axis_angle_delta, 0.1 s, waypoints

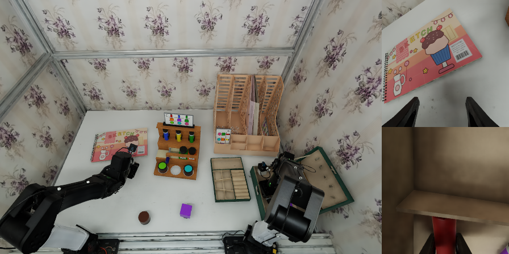R 194 -416 23, -1 1 -100, 18 -98 -1, 21. L 349 216 71, 79 10 -60, -20 -89 -40, 59. Camera -127 -76 873, 65 -1 -76, -2 -100 0

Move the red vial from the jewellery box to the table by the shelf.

right position: 0.0 0.0 0.2; rotation: -0.92 -0.01 -0.39 0.4; gripper: 0.0
left position: 0.1 0.0 0.0; rotation: -0.28 -0.88 -0.38 0.5; gripper: 6.0
